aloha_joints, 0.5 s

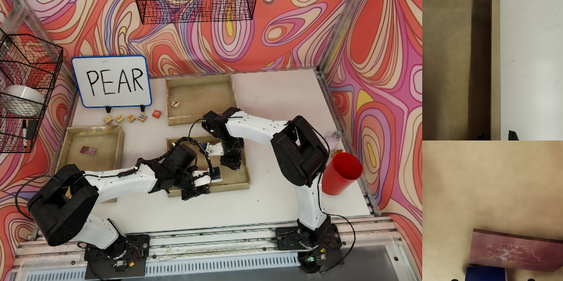R joints 41 117 84 -66 6 -34, 270 -94 33, -4 -17 -98, 96 -26 0, 46. L joints -48 87 38 -11 22 33, 168 17 39, 2 -60 -80, -100 -5 2, 14. Camera -136 -4 870, 51 -1 -86, -5 -100 -2
[-0.842, 1.517, 0.670, -0.198, 0.391, 0.578, 0.15, 0.719, 2.041, 1.463, -1.145, 0.100, -0.588, 0.46]

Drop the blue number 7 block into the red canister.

[-0.837, 1.523, 0.676, -0.212, 0.384, 0.589, 0.15, 0.719, 2.053, 1.474, -1.194, 0.111, -0.605, 0.00]
